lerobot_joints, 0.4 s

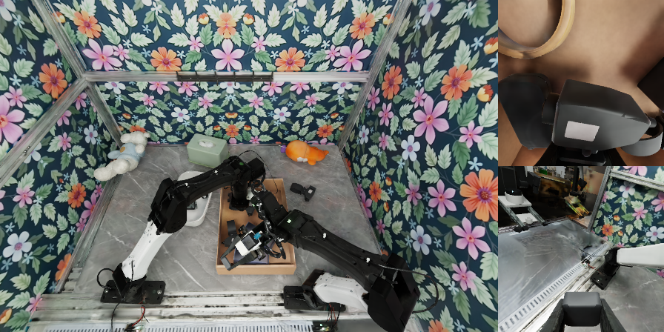R joints 47 63 43 -29 -76 -62, 38 -27 241, -60 78 -19, 74 63 23, 32. L joints -48 137 124 -76 1 43, 315 -46 61, 0 -3 -100, -100 1 0, 35. Camera -157 -83 882, 64 1 -77, 3 -100 1
{"right_j1.pos": 47.2, "right_j2.pos": 63.2, "right_j3.pos": 43.3, "right_j4.pos": -29.5, "right_j5.pos": -75.8, "right_j6.pos": -62.5, "right_grip.pos": 35, "left_j1.pos": -48.5, "left_j2.pos": 136.8, "left_j3.pos": 124.1, "left_j4.pos": -76.0, "left_j5.pos": 0.8, "left_j6.pos": 42.8, "left_grip.pos": 37}

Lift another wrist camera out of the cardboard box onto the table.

{"right_j1.pos": 47.2, "right_j2.pos": 63.2, "right_j3.pos": 43.3, "right_j4.pos": -29.5, "right_j5.pos": -75.8, "right_j6.pos": -62.5, "right_grip.pos": 0, "left_j1.pos": -48.4, "left_j2.pos": 136.7, "left_j3.pos": 126.2, "left_j4.pos": -80.2, "left_j5.pos": 0.8, "left_j6.pos": 43.0, "left_grip.pos": 0}
